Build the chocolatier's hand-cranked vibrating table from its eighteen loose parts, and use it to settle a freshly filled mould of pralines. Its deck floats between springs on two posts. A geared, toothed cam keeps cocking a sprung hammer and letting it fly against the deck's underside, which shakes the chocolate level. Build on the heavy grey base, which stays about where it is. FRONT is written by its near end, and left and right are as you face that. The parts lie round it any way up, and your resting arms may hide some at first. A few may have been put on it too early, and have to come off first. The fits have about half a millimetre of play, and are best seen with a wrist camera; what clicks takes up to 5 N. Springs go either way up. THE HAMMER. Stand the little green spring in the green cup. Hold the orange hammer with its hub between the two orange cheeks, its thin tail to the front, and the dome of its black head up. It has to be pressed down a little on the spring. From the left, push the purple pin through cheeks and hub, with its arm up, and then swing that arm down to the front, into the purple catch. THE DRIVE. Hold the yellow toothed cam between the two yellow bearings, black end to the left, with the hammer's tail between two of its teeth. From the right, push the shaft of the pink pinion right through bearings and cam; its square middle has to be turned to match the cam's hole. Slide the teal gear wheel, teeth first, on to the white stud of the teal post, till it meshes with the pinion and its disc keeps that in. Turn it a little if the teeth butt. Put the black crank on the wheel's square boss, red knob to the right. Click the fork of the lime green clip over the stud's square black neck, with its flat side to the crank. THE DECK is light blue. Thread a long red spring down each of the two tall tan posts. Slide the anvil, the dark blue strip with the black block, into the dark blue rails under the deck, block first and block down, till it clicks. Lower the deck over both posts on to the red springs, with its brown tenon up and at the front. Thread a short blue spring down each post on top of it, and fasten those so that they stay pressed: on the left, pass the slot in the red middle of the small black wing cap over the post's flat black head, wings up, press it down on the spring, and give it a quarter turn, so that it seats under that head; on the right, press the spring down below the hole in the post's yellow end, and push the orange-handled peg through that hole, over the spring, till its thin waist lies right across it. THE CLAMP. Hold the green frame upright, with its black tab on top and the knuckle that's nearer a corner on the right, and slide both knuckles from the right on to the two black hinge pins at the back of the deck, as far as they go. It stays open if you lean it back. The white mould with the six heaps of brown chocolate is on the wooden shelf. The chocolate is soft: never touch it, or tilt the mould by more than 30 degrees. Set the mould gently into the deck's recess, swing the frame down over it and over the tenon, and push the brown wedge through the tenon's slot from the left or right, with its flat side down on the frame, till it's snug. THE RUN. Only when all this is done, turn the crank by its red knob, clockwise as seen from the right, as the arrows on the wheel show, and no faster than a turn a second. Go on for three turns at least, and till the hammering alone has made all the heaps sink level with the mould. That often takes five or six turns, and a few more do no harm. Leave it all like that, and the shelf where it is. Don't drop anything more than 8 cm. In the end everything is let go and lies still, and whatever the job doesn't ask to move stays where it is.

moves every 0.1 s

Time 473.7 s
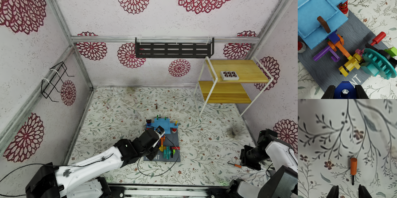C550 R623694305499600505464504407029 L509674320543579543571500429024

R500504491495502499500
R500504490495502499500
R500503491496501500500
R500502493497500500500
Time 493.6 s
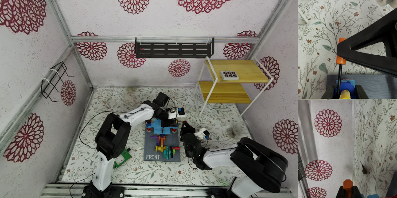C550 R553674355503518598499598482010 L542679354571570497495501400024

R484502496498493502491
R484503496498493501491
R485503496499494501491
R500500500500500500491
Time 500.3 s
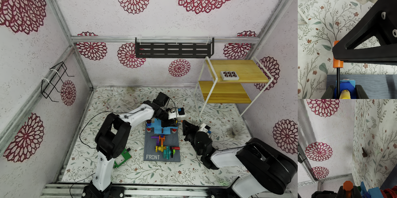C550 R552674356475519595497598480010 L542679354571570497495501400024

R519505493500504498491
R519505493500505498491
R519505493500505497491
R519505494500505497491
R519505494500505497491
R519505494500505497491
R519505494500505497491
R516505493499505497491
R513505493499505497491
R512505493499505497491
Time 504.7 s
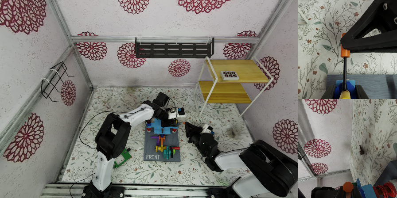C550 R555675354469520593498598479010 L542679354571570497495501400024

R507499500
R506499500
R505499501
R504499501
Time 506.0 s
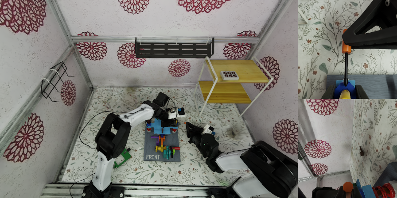C550 R557675354470519594499598480010 L542679354571570497495501400024

hold
R498500500
R497501499
R496500499
R496501500
R496501500499499501491
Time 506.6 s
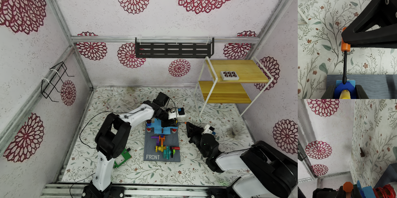C550 R557675354472519594499598480010 L542679354571570497495501400024

R495501500
R494501500
R493501500
R493501500
R492501500
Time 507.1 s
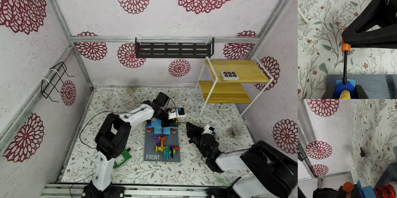C550 R557675354471519594498598480010 L542679354571570497495501400024

R492501500
R492501501
R492501501
R491501502
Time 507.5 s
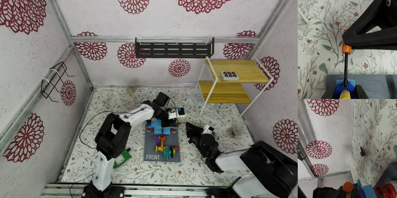C550 R556675353471519594498598480010 L542679354571570497495501400024

R488501501
R487501502499498500491
R487502501
R485501501
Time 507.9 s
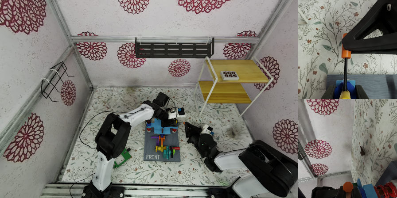C550 R554675354471519594499598480010 L542679354571570497495501400024

R484501501499497501491
R484501501499497501491
R484500501499497501491
R484500500499497501491
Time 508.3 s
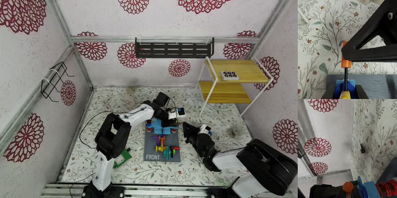C550 R552675354470519594499598480010 L542679354571570497495501400024

R485500500499497501491
R487500500499497501491
R490500501499497501491
R491500500499497501491
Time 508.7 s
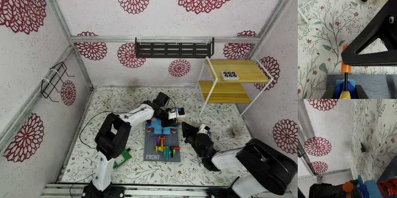C550 R551675354470519593499598480010 L542679354571570497495501400024

R491501500499497501491
R491501500499497501491
R491501500500497500491
R494501500
R497500500
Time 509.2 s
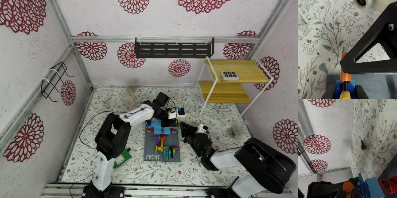C550 R548675354467519593498598480010 L542679354571570497495501400024

hold
hold
hold
L499500500500500500514
L499500500500500500509
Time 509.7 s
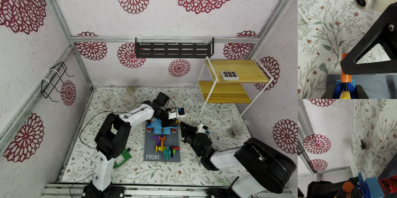C550 R548675354467519593499598479010 L542679355571570497495501400029

L499500500500500500508
hold
L501499498
L501499498
L501499498
L501499498
L501499498
L501499498
L501498498
L501498499
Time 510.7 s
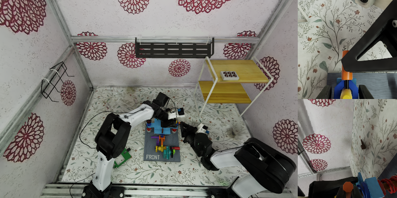C550 R548675354467519593499598480010 L541680355571571498496501400033

L501498499
L501498500
hold
L501498500
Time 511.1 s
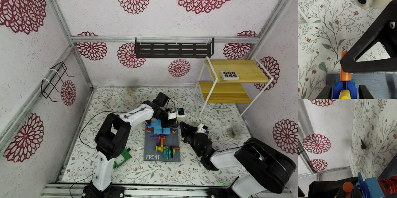C550 R548675354467519593499598480010 L541680354571570497495500400033

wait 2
R500500499500500501514
R500500499500500501510
R500501499499500500508
hold
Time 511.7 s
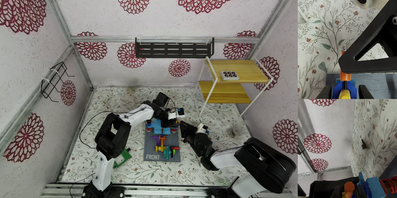C550 R548675354467518593499598480020 L541680354571570497495500400033

R501502499
R501502499
R501502499
R501502500
hold
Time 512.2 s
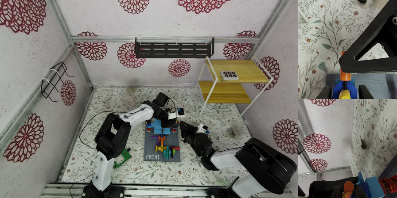C550 R548675354467519592499598480020 L541680354571570497495500400033

hold
hold
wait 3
R503501494 L496495500
R506502487499501499500 L492490500
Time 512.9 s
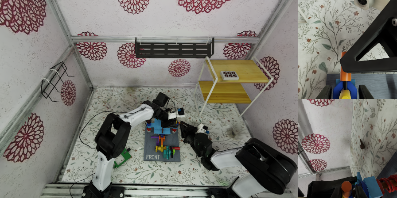C550 R548675353467520592499598479020 L541680354571570497495501400033

R510502481497499496500 L486485500
R511500479497498494500 L482479499
R515495486497496489500 L483476498
R518494493496493484500 L487476497
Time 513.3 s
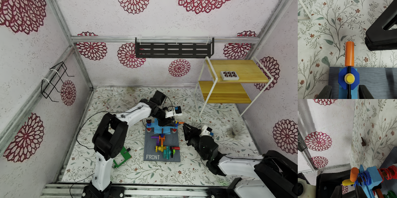C550 R552670348465520591502598479020 L537677355571571498496500400033

R522491502495491478500 L493481496
R525489509494491474500 L496486496
R512496508494491478500 L497488497
R511498507493490477540 L498487498
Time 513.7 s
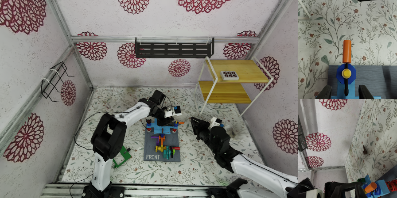C550 R560661352466526590518596479030 L536676355570571497496500400033

R515500507492490475540 L498487499
R515496507495492479540 L498487499
R517484509498492479533 L498487500
R517484510497491478523 L499489501
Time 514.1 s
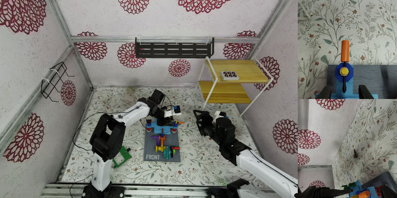C550 R566658355467537587537590476089 L535674354571571497495500400033

R514487509497492481507 L500493501
R518483511498493480500 L501497501
R519485510497492478500
R516489509497493481500
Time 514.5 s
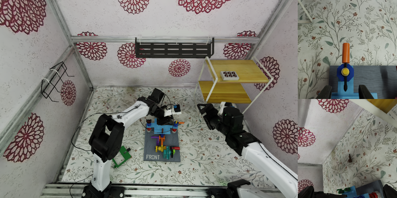C550 R573649359470542585553582478092 L535673355571570497495501400033

R518485511497492480500
R520486512496491478500 L500502500
R518488511496493481500 L500502500
R519485512497493480500 L500502500
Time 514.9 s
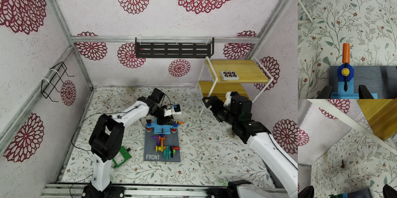C550 R579642363474548584568571480092 L535673355571570497495501400033

R520485511496492478500 L500502500
R517489510497493481500 L500502500
R521485512497493480500 L500502500
R522485511496492478500 L500502500
